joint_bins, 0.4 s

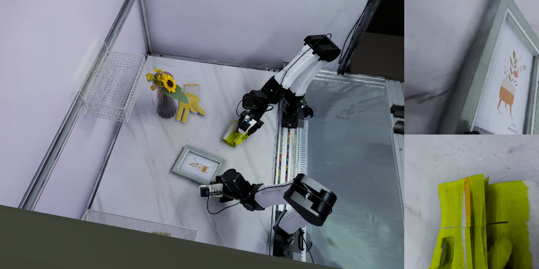R joints 37 68 22 -6 -10 -29, 207 -115 27, 37 48 -79, 89 -42 17, 37. L joints -25 79 19 21 4 -51, 294 149 34, 67 -40 -63, 15 -76 64, 0. Camera 232 718 1264, 10 -54 -84, -98 -18 0

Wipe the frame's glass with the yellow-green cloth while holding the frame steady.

129 109 151 86 131 128 90 128 127 127 129 127 127 0
